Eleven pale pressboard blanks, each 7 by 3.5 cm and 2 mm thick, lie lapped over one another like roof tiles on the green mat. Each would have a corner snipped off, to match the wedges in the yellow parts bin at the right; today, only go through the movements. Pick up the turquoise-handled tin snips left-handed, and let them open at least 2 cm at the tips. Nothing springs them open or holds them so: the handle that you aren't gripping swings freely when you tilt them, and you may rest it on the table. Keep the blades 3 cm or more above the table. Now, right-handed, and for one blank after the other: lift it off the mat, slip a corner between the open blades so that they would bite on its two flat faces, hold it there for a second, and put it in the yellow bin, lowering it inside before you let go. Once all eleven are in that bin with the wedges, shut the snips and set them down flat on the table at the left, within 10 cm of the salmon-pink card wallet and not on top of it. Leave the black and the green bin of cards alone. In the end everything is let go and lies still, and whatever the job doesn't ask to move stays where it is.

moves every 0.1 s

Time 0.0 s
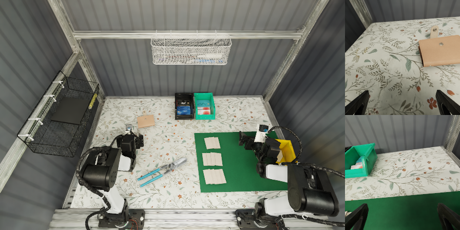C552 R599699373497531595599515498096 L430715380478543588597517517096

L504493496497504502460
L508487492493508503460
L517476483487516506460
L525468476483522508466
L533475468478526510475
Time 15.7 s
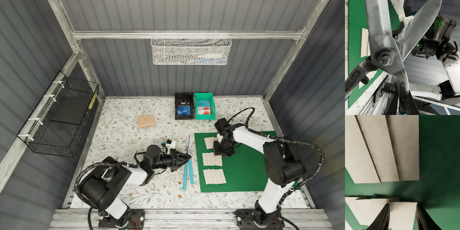C552 R558724353490600499599510489035 L516696334597516520513403518013

R489445507499525505490
R482444516501531505490
R478452518502534505490
R477466515500536505490
R477475515498537504490
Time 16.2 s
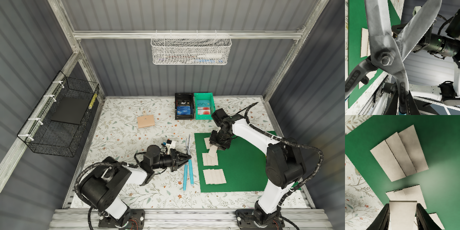C552 R551710359485599505588516456035 L516696334597516520513403518013

R477479519497538504490
R477483521497539504490
R479484519498536504490
R481484516498533503490
R477483513499526502490
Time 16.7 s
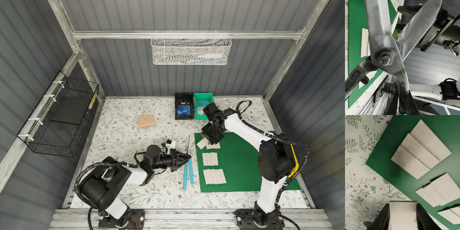C552 R541706365481598509562519424035 L516696334597516520513403518013

R473484511499520500490
R474486506500513499490
R478488503500508498490
R486489501500505497490
R491489502501504497490
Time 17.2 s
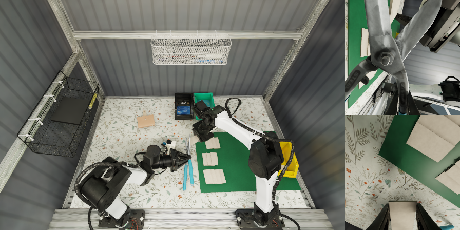C552 R529704366480598510553519417035 L516696334597516520513403518013

R495490502501503497490
R497491501501502497490
R499492502501502497490
R500493502501501497490
R501493502502501498490
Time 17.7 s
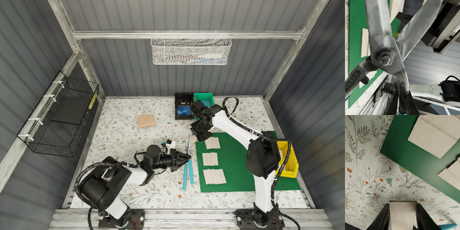C552 R528703366482598509551517416035 L516696334597517520513403519013

R501493502
R501493502
R501493502
R501493502
R501493502
R501495501
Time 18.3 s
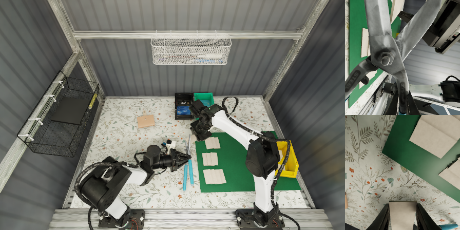C552 R528702367483598511551518416035 L516696334597517520513403519013

R502497500
R501498499
R501498499
R500498500
R500498500
R500498500
R500498500
R500498500
R500498500
R500498500
R500498500
R500498500
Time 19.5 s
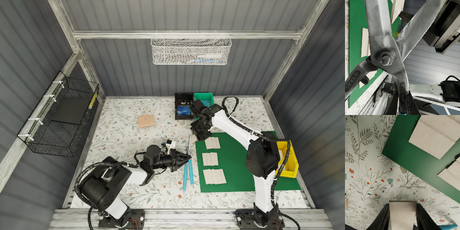C552 R528702367484598511551518416035 L516696334597517520513403519013

hold
hold
R500498500
hold
hold
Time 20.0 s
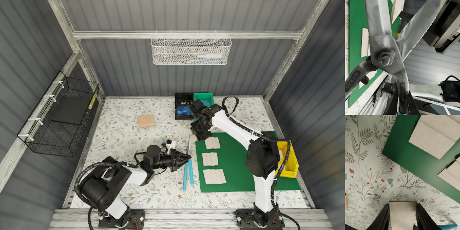C552 R528702367484598511551518416035 L516696334597517520513403519013

hold
hold
hold
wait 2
R513503500500499499490
R526505499500497499490
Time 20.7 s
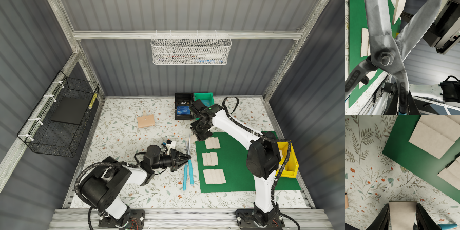C552 R529702366484598511552518416035 L516696334597517520513403519013

R550505495501492496490
R569503494502487495490
R578500491504482493490
R578497490505478492490
R576497488505475491490
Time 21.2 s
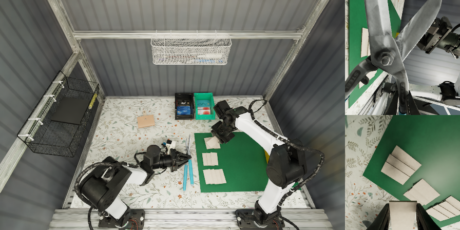C552 R557700362488599512562517423035 L516696334597517520513403519013

R576498488505473490490
R578500487504472489490
R579500486504472489490
R578500485503471489490
R578501483502471488490
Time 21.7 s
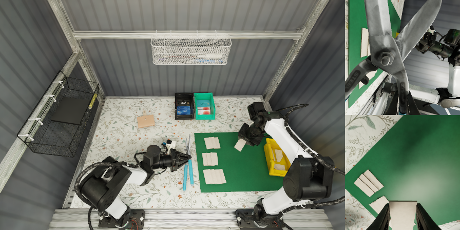C552 R590696358495598517580514441035 L516696334597516520513403518013

R577501483502470488490
R576501482501469489490
R576501482501469489490
R574501483501469490490
R566515486502470491490
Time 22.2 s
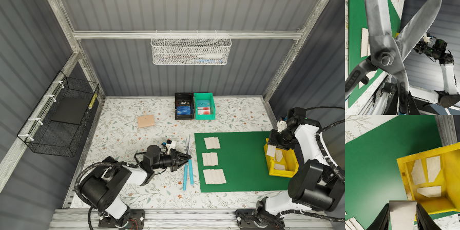C552 R623694351504598519593503463035 L516696334597516520513403518013

R559528491502471492490
R536545499502476496490
R517559504500482499490
R503558508501488501490
R500548510502492501490
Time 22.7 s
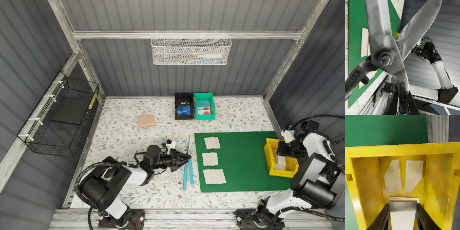C552 R634709347505598519598499481035 L516696334597516520513403518013

R502534511504495500490
R502527511503496501490
R501520509502497502490
R499517506501498503490
R497515503500498503490
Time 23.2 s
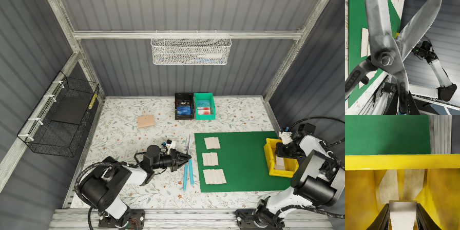C552 R636713349507597523599497484035 L516696334597516520513403518013

R496514502500498504490
R496514501499498504490
R496514501499498504490
R496513500499499503490
R497508499
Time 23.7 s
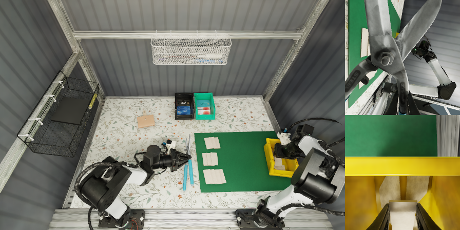C552 R635717350504597522599499485035 L516696334597516520513403518013

R499503500
hold
hold
hold
hold
hold
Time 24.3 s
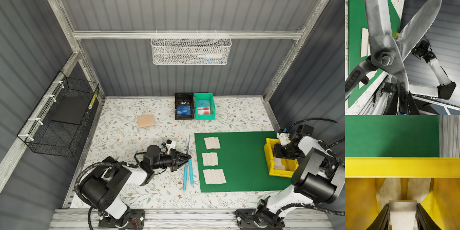C552 R634717350504597523599499485035 L516696334597516520513403518013

R500500500499500500514
R500500500499500500505
hold
hold
R501498500
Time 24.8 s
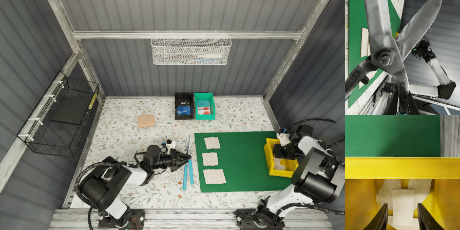C552 R634717350504597522599500485039 L516696334597516520513403518013

R501498500
R501498500
R501484500
R502471501499500500500
R496448501498499501514
R488431500497499501514
R459446496495498503509
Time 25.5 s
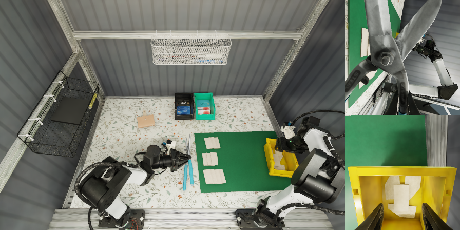C552 R635703353504597522599500487053 L516696334597516520513403518013

R431467492492498504500
R413494487489499506500
R413507487488501505500
R419517488489504504500
R424520491491506503500
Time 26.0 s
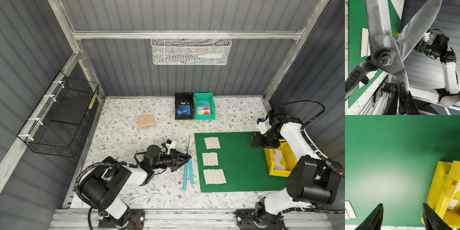C552 R601701354496599511600504497053 L516696334597516520513403518013

R427522495493507502500
R428525498494507502500
R428530501494507502500
R428532502494507502500
R437529502495507501500
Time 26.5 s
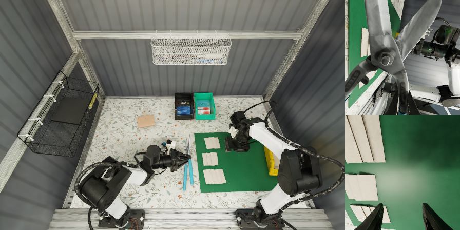C552 R570711352494600500600506499053 L516696334597516520513403518013

R444523504497507501500
R456514508499507502500
R463508510501506503500
R473505508501505503500
R479505504500504502500
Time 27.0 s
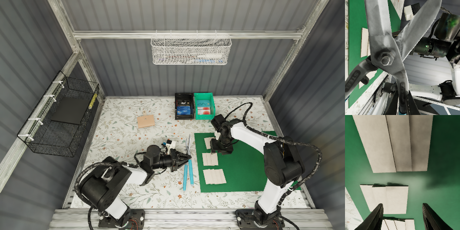C552 R554718353493600497600507496053 L516696334597516520513403518013

R487503503500503501500
R492501502
R495500502
R496499502
R496499502
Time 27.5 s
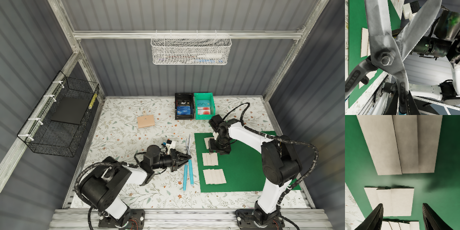C552 R553718353493600497600507494053 L516696334597516520513403518013

R496499502
R496500501
R497500500
hold
hold
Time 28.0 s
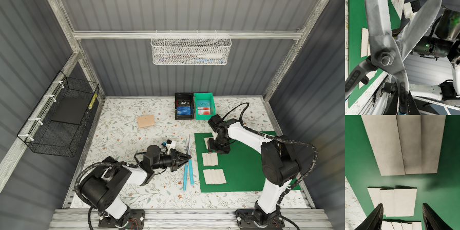C552 R552718354492600498600507493053 L516696334597516520513403518013

hold
hold
R500505500501500501500
R500508500
R501511500
R502514497500500501500
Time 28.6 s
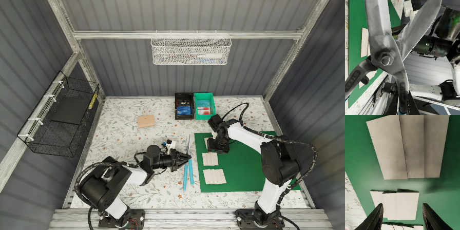C552 R551719355491600500599509493053 L516696334597516520513403518013

R503515495
R504516495
R503514497500501501500
R504511497
R504508497
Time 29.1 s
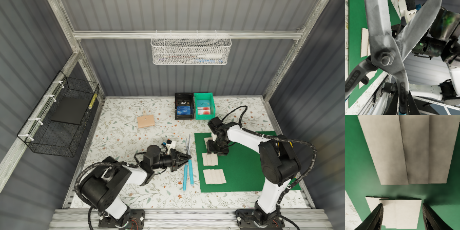C552 R550723355489599501599511494053 L516696334597516520513403518013

R504505497
R505504497
R505505496
R505505495
R504504495
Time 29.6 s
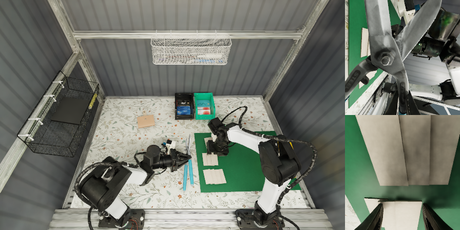C552 R551724354489599501599511494053 L516696334597516520513403518013

R503502497
R503501497
R503501497
R502501498
R502501498
R502501498
R502502498
R502501498
R502501498
R502502498
R502501498
R502501498499500499473
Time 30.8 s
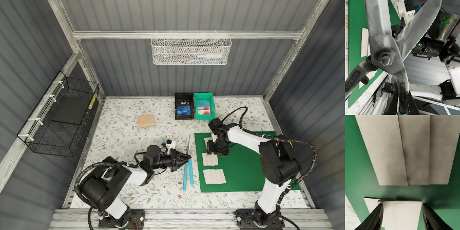C552 R551724354489599501599511493048 L516696334597516520513403518013

R502501498499500499473
R499501498499499500485
R498500499499499500493
R499500499500499500492
R499500500500499500492
R499488500499503500490
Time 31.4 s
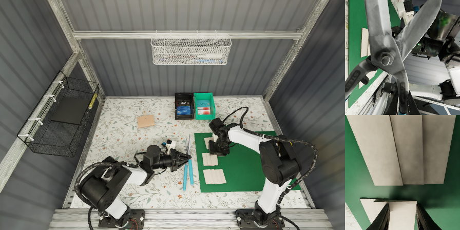C552 R552724354490599500599510492035 L516696334597516520513403518013

R499475500499507501490
R496457504499516502490
R492440512501524504490
R486442522504531506490
R484452523504534506490
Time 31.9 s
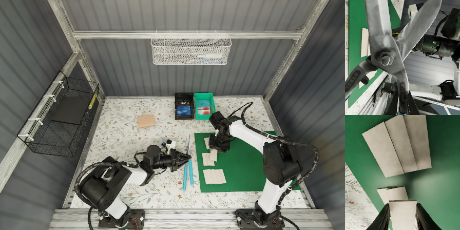C552 R551713356489599499595511470035 L516696334597516520513403518013

R484466522502536506490
R482474522501537506490
R480478525501537506490
R480482526501537506490
R481483525501534505490
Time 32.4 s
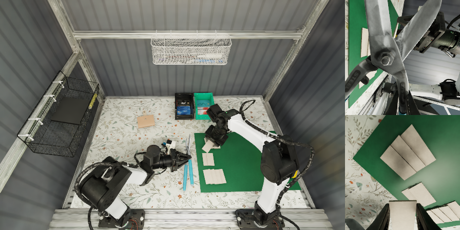C552 R546707362485599505573514433035 L516696334597516520513403518013

R481483523502532505490
R474482520502525504490
R468482516502519503490
R468484513503512502490
R471486509503508501490
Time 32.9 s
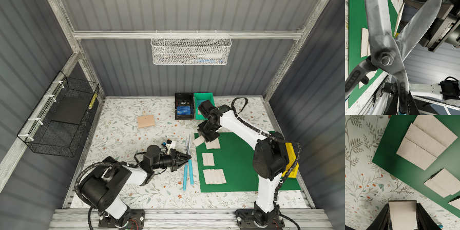C552 R536703365482598507554516418035 L516696334597516520513403518013

R479488508503505500490
R484488509503504499490
R488489509504503499490
R490490508504502499490
R493490507504502500490
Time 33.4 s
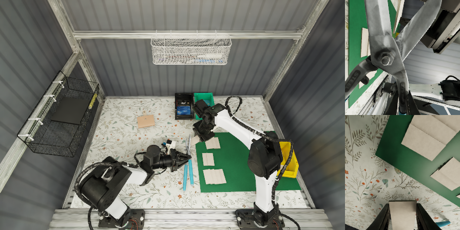C552 R531703365483598507552515416035 L516696334597516520513403518013

R495491508505501500490
R496491508505501500490
R496491508505501500490
R496491508505501500490
R496491508505501500490
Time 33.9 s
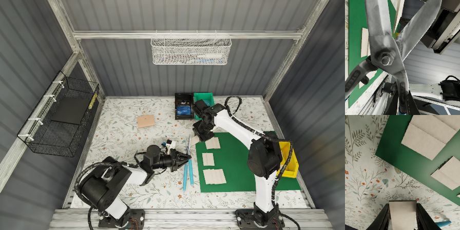C552 R531702365483598507551515415035 L516696334597516520513403518013

R496491508505500500490
R497492507504500500490
R498496505
R499499503
hold
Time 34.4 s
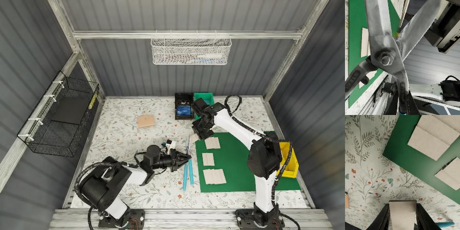C552 R530700367483598511551518416035 L516696334597516520513403518013

hold
hold
hold
hold
hold
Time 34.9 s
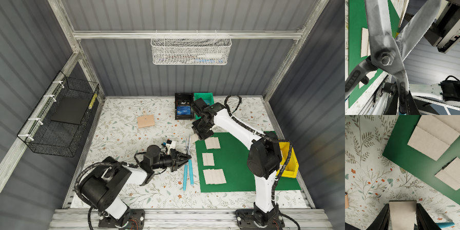C552 R530700367484598511551518416035 L516696334597516520513403518013

hold
hold
hold
hold
R513502499500499500490
R526504498500497499490
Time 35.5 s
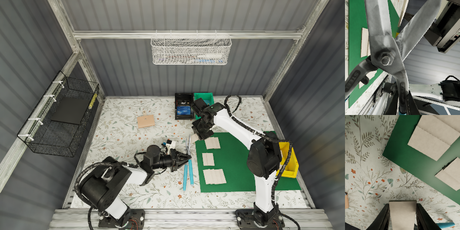C552 R530701367484598510552517416035 L516696334597516520513403518013

R551504494501492497490
R572497490503488496490
R581484488506483496490
R580478488508478495490
R577480485508474494490
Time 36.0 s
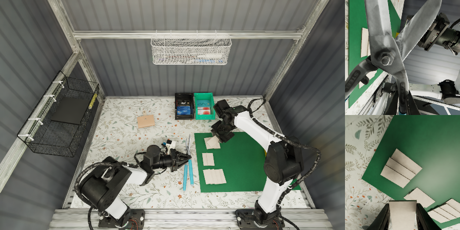C552 R558702364489599510562515423035 L516696334597516520513403518013

R578487482507472492490
R580490480506472491490
R580490480506472490490
R579489479505471490490
R578490477505470489490
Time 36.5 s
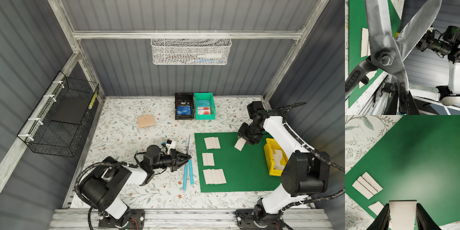C552 R590698360495599514580513441035 L516696334597516520513403518013

R577491476504470489490
R576492475504470489490
R574492476504469490490
R573492476503469490490
R565507479503470491490
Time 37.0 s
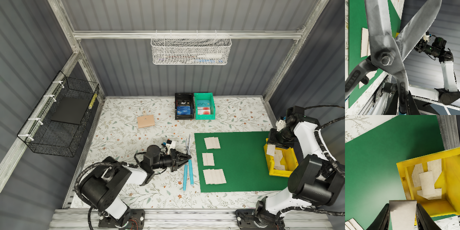C552 R624696353503599517593503463035 L516696334597516520513403518013

R557521484504471492490
R533538492504477495490
R514551498503483498490
R500547503503488500490
R499537507505492500490
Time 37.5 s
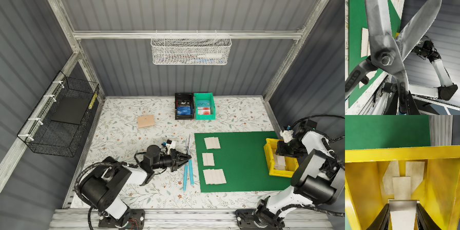C552 R635711348504599516598499482035 L516696334597516520513403518013

R501524508506495500490
R500518507506497500490
R499511505505498501490
R497507502503498502490
R496504500502498502490
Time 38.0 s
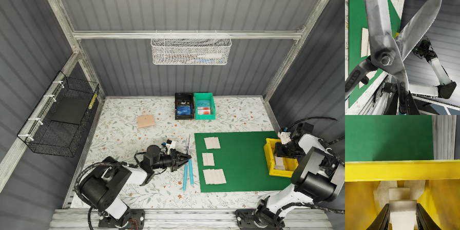C552 R636716350506598520599497483035 L516696334597516520513403518013

R495503499502498503490
R495503498502498503490
R495503498501498503490
R495503498501498503490
R497501499
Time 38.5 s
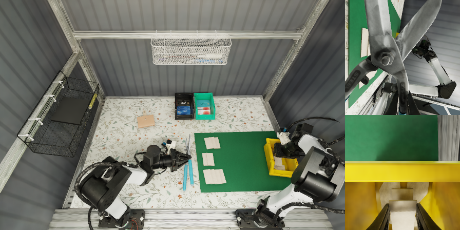C552 R635716350504598521599499485035 L516696334597516520513403518013

R498501499
hold
hold
hold
hold
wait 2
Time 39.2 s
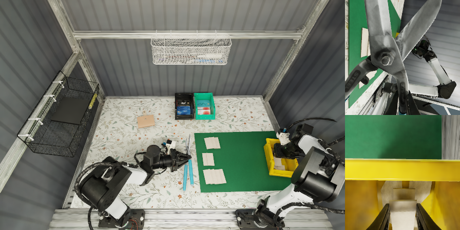C552 R634717350503598521599500486035 L516696334597516520513403518013

R501499500500501499514
R501499500500501499506
hold
hold
hold
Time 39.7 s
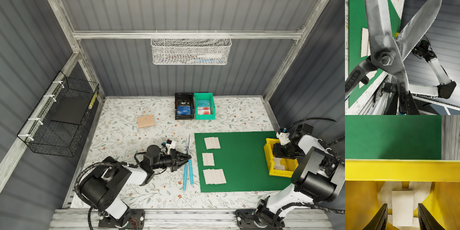C552 R634717350503598521599500486040 L516696334597516520513403518013

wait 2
R500486499
R500474499499500500500
R497450500498499501513
R494430502498498501513
R469442501496498502508
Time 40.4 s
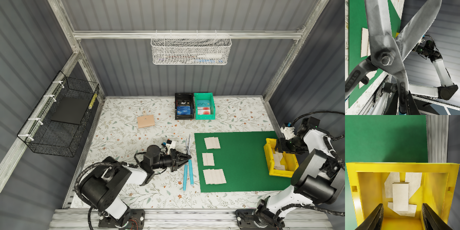C552 R635703352504597522599499486053 L516696334597516520513403518013

R441464495493497504500
R419492490489496506500
R418504489488498506500
R424513490489501505500
R428515492490503504500
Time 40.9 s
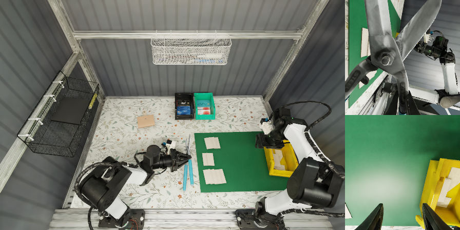C552 R605700353498599513600503497053 L516696334597516520513403518013

R430518495492504503500
R431519497493504502500
R431523500494504502500
R432526502493504502500
R432529503493505502500
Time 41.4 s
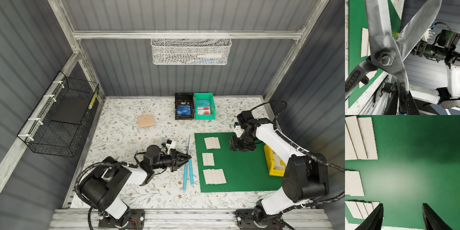C552 R575707352494600505600506500053 L516696334597516520513403518013

R431528504494504502500
R438522506496504502500
R444516510498504502500
R455511511499504503500
R462509509498504503500
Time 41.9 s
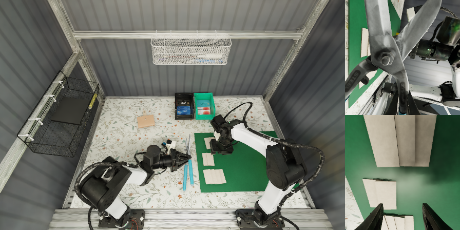C552 R553716352494600499600506500053 L516696334597516520513403518013

R472507506498503502500
R478506504498502502500
R486504503
R490502502
R493502503
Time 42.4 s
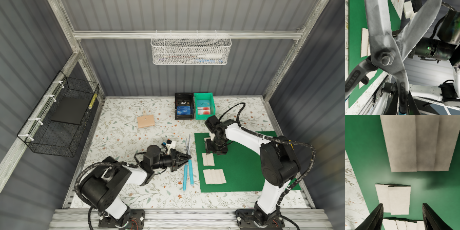C552 R548718353493600499600507498053 L516696334597516520513403518013

R493501503
R493502502
R493502502
R495502501
R497501500
